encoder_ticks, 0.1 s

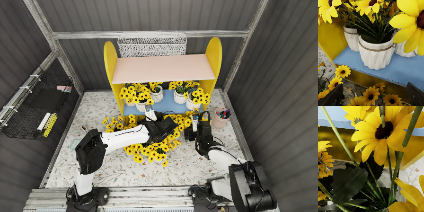R joints 7 71 23 12 -1 -1, 335 -249 95, 79 14 -59, 17 -99 -1, 90. L joints -59 117 89 -38 -69 -62, 362 11 198, 88 35 -32, 37 -93 -1, 91. Camera -123 -58 879, 63 0 -78, -1 -100 -2
2128,2850,2309,2185,2039,2041,90,1380,3375,3064,1616,1262,1346,91

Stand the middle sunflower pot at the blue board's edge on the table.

2129,2878,2293,2225,2040,2042,72,1408,3373,3079,1623,1315,1380,92
